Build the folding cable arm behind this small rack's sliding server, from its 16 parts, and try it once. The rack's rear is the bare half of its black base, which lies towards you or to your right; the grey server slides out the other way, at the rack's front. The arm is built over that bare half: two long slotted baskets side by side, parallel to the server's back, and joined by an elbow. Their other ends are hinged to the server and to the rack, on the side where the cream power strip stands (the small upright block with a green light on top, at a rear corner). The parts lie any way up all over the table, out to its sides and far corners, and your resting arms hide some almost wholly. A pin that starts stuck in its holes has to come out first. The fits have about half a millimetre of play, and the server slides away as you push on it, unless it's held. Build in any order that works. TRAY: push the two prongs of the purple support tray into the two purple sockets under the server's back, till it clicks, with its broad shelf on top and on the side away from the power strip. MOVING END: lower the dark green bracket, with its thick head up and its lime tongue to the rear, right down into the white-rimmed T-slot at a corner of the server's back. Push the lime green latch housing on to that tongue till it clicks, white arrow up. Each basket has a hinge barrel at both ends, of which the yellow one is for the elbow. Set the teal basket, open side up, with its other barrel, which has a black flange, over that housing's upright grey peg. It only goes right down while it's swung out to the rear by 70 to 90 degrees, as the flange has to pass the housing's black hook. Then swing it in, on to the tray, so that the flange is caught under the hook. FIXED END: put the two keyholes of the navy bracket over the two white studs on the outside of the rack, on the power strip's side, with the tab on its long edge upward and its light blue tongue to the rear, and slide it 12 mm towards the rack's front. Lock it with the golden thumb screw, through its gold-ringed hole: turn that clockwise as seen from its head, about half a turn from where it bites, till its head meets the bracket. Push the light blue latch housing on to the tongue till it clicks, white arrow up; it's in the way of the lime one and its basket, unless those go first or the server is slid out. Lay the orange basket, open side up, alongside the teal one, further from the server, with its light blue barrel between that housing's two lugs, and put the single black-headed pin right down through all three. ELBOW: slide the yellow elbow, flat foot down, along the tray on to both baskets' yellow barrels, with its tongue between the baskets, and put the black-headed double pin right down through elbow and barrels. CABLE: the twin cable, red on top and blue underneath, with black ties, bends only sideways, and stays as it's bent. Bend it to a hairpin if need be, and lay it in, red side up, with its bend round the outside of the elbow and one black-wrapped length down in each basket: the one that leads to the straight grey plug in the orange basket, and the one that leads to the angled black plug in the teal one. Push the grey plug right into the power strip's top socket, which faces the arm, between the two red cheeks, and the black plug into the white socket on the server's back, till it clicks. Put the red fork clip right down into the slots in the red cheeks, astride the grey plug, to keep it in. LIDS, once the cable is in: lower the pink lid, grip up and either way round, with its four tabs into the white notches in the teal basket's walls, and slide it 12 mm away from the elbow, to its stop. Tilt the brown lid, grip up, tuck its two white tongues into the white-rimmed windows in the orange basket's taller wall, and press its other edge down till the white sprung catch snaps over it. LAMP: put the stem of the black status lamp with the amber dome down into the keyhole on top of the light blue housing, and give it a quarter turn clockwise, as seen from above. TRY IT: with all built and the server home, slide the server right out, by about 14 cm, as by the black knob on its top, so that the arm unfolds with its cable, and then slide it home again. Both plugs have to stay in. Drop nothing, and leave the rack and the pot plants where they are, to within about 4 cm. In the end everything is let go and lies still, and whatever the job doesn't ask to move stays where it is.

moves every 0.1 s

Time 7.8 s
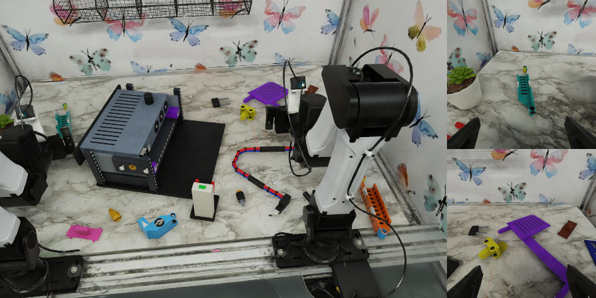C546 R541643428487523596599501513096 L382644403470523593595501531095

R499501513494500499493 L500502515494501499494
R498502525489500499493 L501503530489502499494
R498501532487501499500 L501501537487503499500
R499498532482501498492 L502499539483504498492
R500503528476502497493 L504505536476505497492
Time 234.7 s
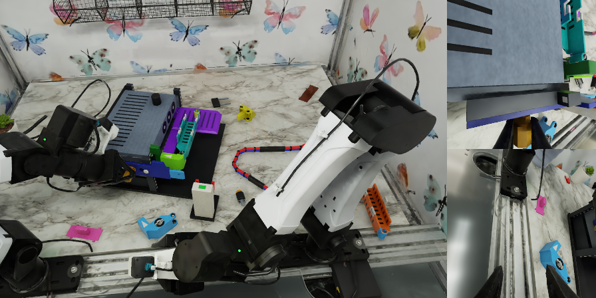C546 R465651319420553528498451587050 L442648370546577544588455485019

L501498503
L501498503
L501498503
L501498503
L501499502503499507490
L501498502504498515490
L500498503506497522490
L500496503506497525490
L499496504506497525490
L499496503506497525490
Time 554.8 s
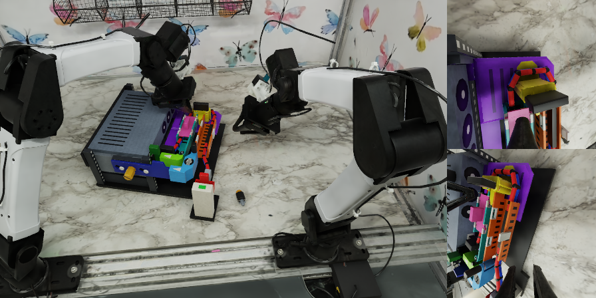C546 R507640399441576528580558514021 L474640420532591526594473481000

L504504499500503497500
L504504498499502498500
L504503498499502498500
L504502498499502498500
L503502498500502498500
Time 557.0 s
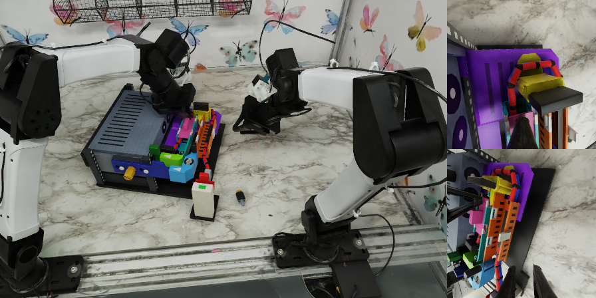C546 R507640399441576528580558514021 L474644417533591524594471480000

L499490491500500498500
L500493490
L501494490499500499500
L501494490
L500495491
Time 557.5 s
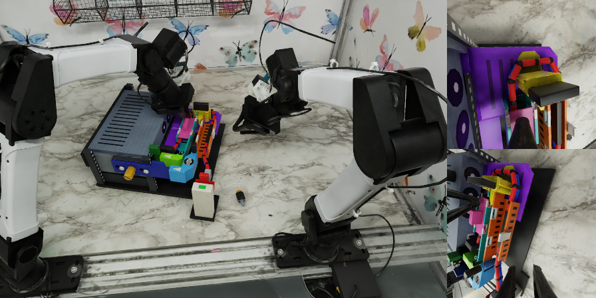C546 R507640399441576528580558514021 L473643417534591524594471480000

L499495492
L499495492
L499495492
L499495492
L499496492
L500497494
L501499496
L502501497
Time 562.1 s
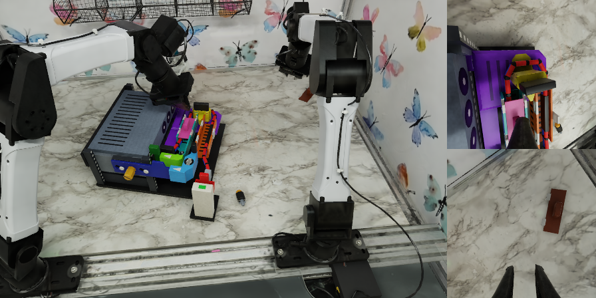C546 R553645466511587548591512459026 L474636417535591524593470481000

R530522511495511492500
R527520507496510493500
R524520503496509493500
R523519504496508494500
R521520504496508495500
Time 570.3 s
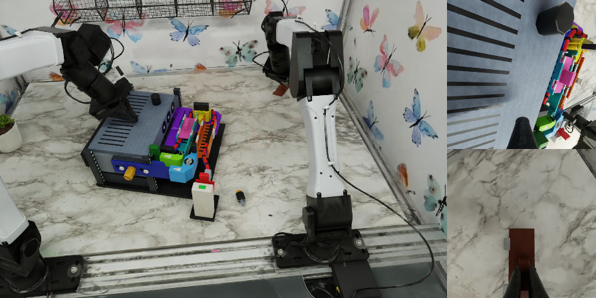C546 R547654469528589535587492451010 L441634402547588512587452512000

R476474482 L484497482492493490500
R476474479500500497491 L487497481493493490500
R477474477499500497491 L489497479493494489500
R473474472498500496491 L485499475491492488500
R478476478499500496491 L489496482493493489500
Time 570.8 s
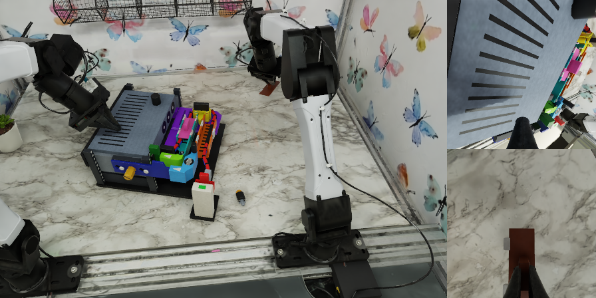C546 R534648462528590534589490455010 L433634394554584511580445525000

R478475475500499496491 L492496481493493489500
R480475472499499496491 L493498478493493488500
R478473468499499495491 L490499474492492487500
R482475476500500496491 L493497481494493489500
R482475473500500495491 L496496482494493488500
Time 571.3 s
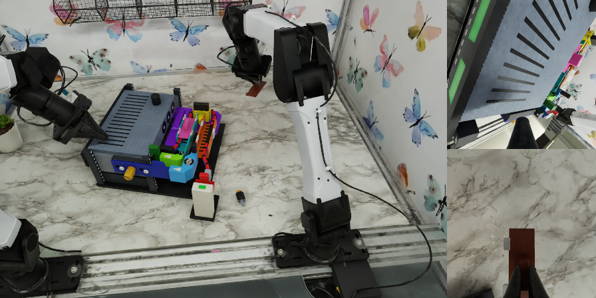C546 R523643453528590533590487459010 L428634386561578512571439536000

R484476470500500495491 L497497480494493487500
R483474465500499494491 L495499476493491486500
R486475471500499495491 L497498482494493488500
R487474471501499495491 L501496490496496491500
R489475469501499494491 L504496496497499493500
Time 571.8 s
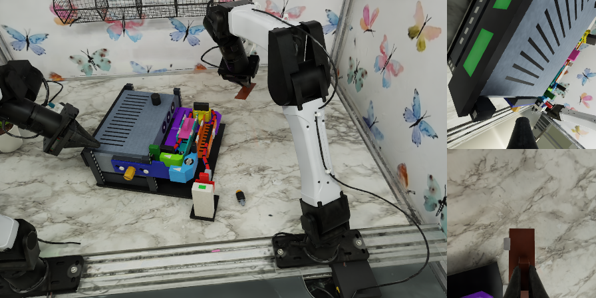C546 R515637443530590533592483464010 L425634380567573515562435544000

R488474463500499494491 L504498498497500494500
R490476469501499495491 L503499498497500495500
R492475468501499494491 L503499498496499496500
R495476466501499493491 L503499498496500496500
R494474460501498492491 L502500498497500497500
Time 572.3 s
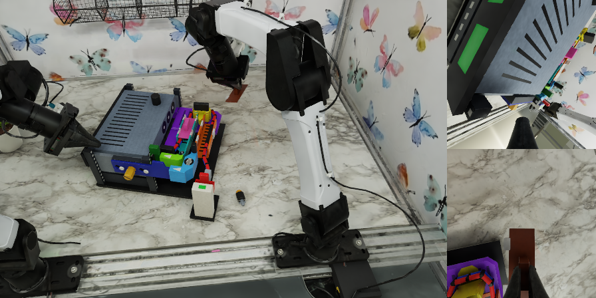C546 R507631432531589534593479468010 L426633379569571514560433545000

R495477467501498494491 L501501499497500498500
R496477466502498493491
R499479465502498492491
R498479458502497491491
R499481467502497493491
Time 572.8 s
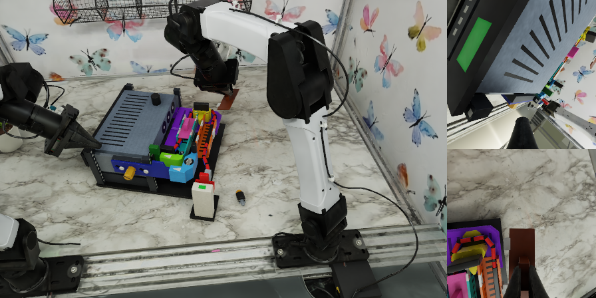C546 R501626418533587536594474475010 L426633379570570512558434547000

R495492472503497493491
R491504476504497492491 L500498501
R487513476504496491491
R487508482504496493491
R490508490505498495491
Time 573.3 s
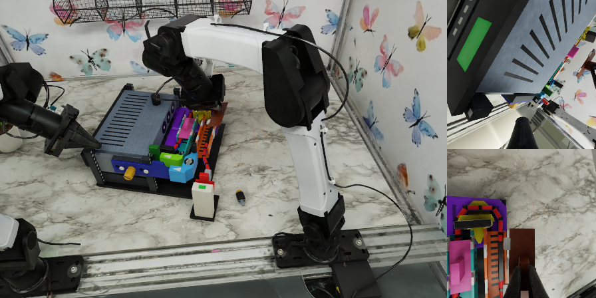C546 R494629407535585540594469483010 L426633379570570512558434547000

R494509496505499495491
R496513496505499494491
R495513496504499494491
R494512496504499495491
R496511498503499495491
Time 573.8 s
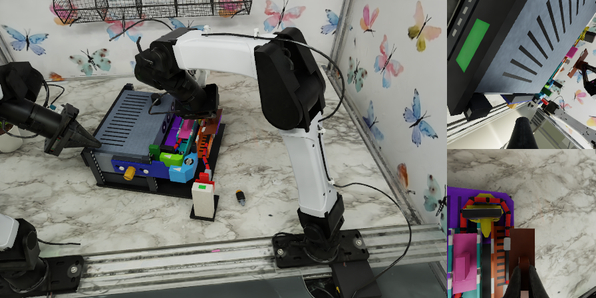C546 R491634405536583542593468484010 L426633379570570513559434546000

R498509498503499495491
R499508499503499495491
R499508498503499495491
R499509498503499494491
R500507499503499494491
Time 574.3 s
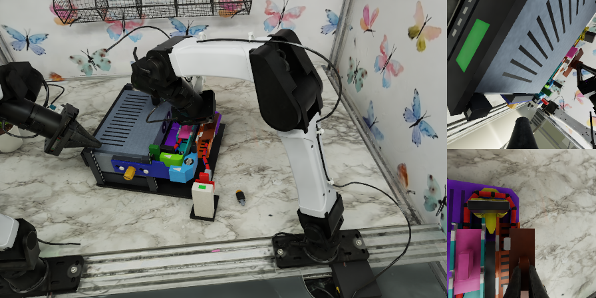C546 R489637404536582544593467485010 L426633379570570513559434546000

R502505500502500495491
R503502501502500495491
R504501501502501495491
R505501501502501495491
R504501501502500495491
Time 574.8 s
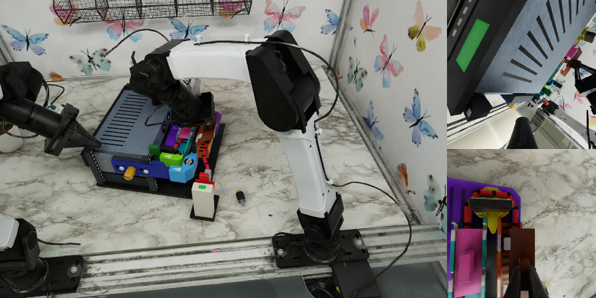C546 R489638404537582545593466485010 L426633379570570513559434546000

R504499500502500496491
R503499499501500497491
R503499499
R502500499
hold
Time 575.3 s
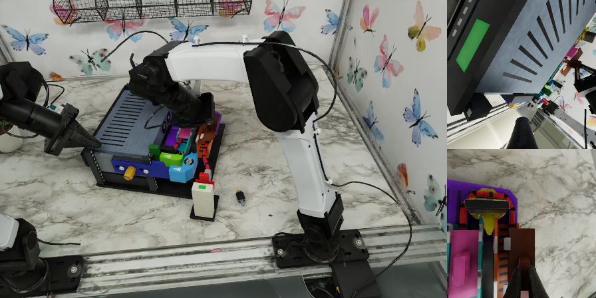C546 R490638404539580546592464484010 L426633379570570513559434546000

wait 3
R499502500
R498503500
R497505500499500501491
R496506500
R496507500498499502491
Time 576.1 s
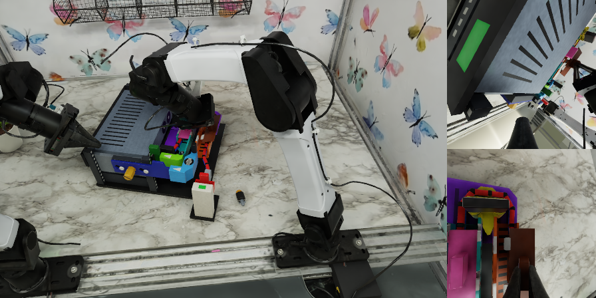C546 R490639404540580545591463485010 L426633379570571513559434546000

R495507500498499503491
R493507500499499503491
R491507500498499502491
R489507500
R488507500
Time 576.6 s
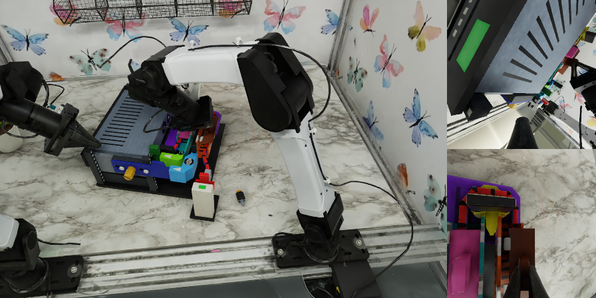C546 R489640405541579545591462485010 L426633379570571513559434546000

R489503500499500503491
R492502499499500503491
R494501499499500504491
R494501499499500504491
R494501499499500503491
R494501499499500503491
R494501499499500503491
R495501500499500503491
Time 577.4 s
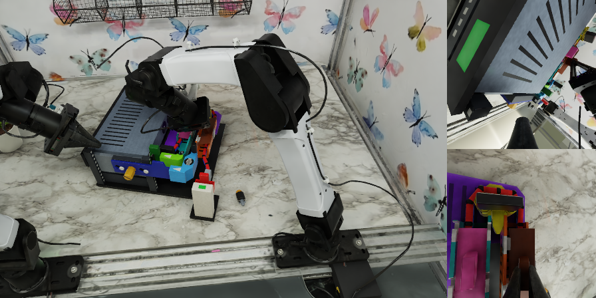C546 R487641404540580545592463486010 L426633379570571513559434546000

R496501500
R497501500
R498501500
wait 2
R499501500500500504491
R500501500500500507491
R501502500500500510491
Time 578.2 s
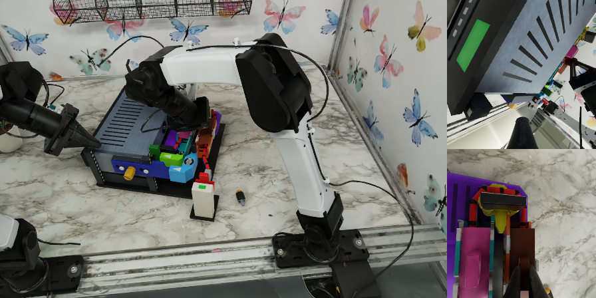C546 R486641404537581545593466486010 L426633379570571513559434546000

R501502499500500512491
R500502499500500513491
R499502500501500513491
R500503499500500512491
R501504497500499512491
